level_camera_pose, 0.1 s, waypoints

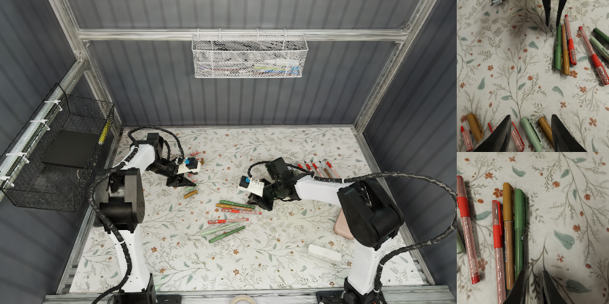R 79 846 476, -61 77 17, 23 -3 97, 19. L -135 784 531, 74 67 6, -7 17 -98, 46. Camera 877, -1 77 64, 100 1 0
R520712369439577517523497597019 L466696383574567506493517402046

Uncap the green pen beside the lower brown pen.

R518711367437576514520498598019
